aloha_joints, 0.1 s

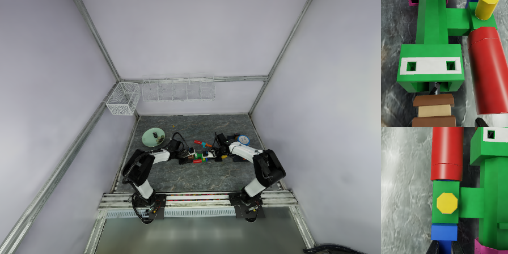R joints 24 94 54 -38 -31 -73, 251 -96 52, -3 55 -84, 99 15 6, 12. L joints -28 98 44 -5 37 43, 263 46 31, 5 -73 -68, -99 -12 5, 43. Camera -108 38 889, 62 0 -78, -2 -100 -1
[-0.490, 1.718, 0.771, -0.083, 0.646, 0.759, 0.46, 0.417, 1.640, 0.940, -0.657, -0.540, -1.269, 0.12]

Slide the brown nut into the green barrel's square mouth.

[-0.455, 1.671, 0.770, -0.126, 0.682, 0.795, 0.47, 0.414, 1.639, 0.934, -0.684, -0.523, -1.258, 0.00]
